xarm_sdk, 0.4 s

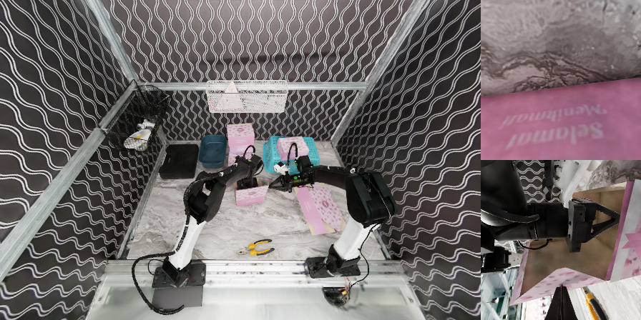R 315 -91 132, -8 97 -22, 2 -21 -98, 0. L 351 11 15, 1 -7 -100, 4 -100 7, 0. Camera -60 72 799, 63 -3 -78, -5 -100 0
right.set_servo_cartesian([315.3, -91.2, 132.0, -102.4, -0.1, 4.9])
right.set_gripper_position(0)
left.set_servo_cartesian([351.1, 11.4, 15.0, 175.7, -0.3, 2.2])
left.set_gripper_position(0)

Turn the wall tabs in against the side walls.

right.set_servo_cartesian([312.2, -80.9, 127.4, -102.9, 1.2, 4.7])
left.set_servo_cartesian([349.4, 13.4, 10.9, 176.4, 0.5, 2.2])
